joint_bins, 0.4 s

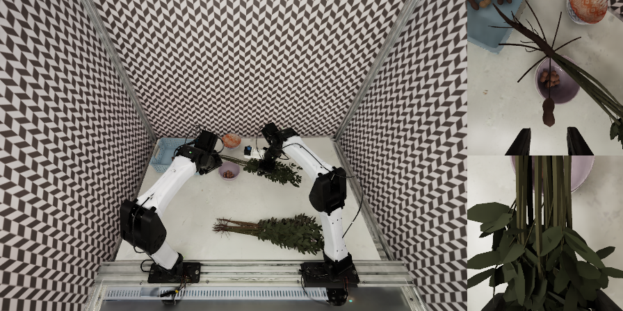R joints 25 126 122 -73 -17 -51, 412 -56 143, 6 35 -94, 98 -20 -1, 72. L joints -24 93 87 -53 -5 -48, 382 158 210, 49 -13 -86, 35 -88 33, 33. Camera -115 55 888, 63 2 -78, 0 -100 -2

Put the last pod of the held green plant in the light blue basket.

128 128 128 128 128 128 182 129 135 121 142 128 129 90
